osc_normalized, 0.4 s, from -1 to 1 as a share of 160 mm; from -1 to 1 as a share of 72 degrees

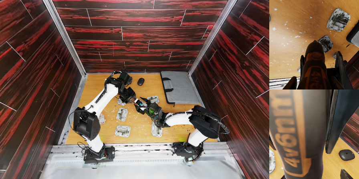R 310 22 146, 80 56 -22, 59 -67 44, 66. L 303 64 189, 5 -48 -87, 48 -76 44, 43. Camera -109 90 862, 60 -5 -80, -7 -100 1

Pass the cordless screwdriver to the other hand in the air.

[-0.099, -0.069, 0.021, 0.007, 0.013, 0.003, -0.47, -0.003, -0.001, 0.005, 0.017, -0.007, -0.008, 1.00]
